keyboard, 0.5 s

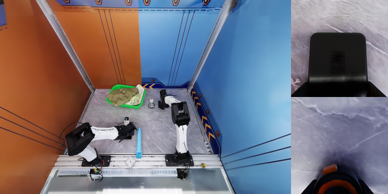R 170 878 616, 1 95 32, 100 -1 0, 56. L -162 880 367, 1 83 55, 100 0 -1, 76. Camera 892, -1 76 65, 100 1 0

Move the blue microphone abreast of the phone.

R> r9 s1 z30 L> d1 r5 z19
